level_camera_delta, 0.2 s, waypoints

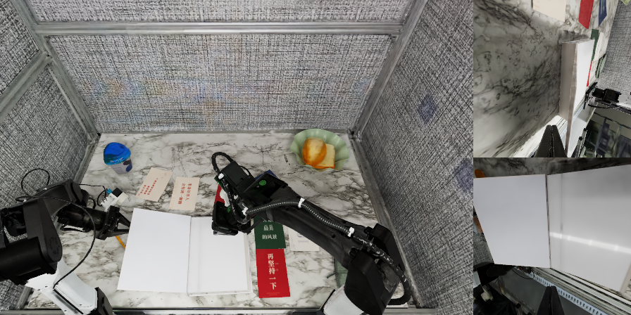R -56 707 325, -52 85 -4, 85 52 0, 0. L -323 789 370, 80 60 3, 60 -80 3, 0. Camera 888, 0 77 64, 100 0 0

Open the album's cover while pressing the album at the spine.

R568546501503498471500 L489545496500501503500
